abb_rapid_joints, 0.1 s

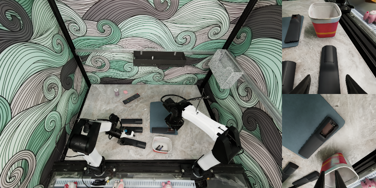R joints 33 92 76 -74 -1 79, 231 -149 138, -2 1 -100, -73 -69 1, 18. L joints -12 96 35 -30 61 91, 175 112 50, -21 -86 -47, -97 23 0, 57. Camera -119 64 901, 64 -1 -77, 1 -100 2
T_ROB_R: MoveAbsJ [32.7,92.5,75.8,-74.1,-1.3,79.5], vmax, fine, tool0;
T_ROB_R: g_MoveTo 18.4;
T_ROB_L: MoveAbsJ [-12.3,95.6,34.6,-30.2,61.1,91.1], vmax, fine, tool0;
T_ROB_L: g_MoveTo 57.0;

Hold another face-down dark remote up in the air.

T_ROB_R: g_MoveTo 18.1;
T_ROB_L: MoveAbsJ [-12.5,99.4,32.3,-23.9,61.0,90.9], vmax, fine, tool0;
T_ROB_L: g_MoveTo 56.7;
